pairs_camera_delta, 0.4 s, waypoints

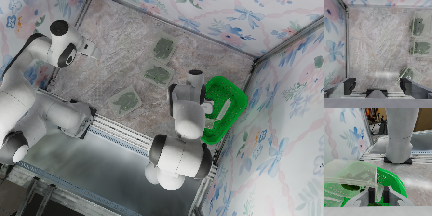R 178 40 1267, 6 76 65, -97 -10 21, 13. L -386 -280 1133, 1 8 100, 92 39 -4, 78. Camera 1425, -1 -6 -100

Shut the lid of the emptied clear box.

R: position x=+20 y=-32 z=+6 rotation rx=-12.9 ry=-1.0 rz=-0.9 grip=-13
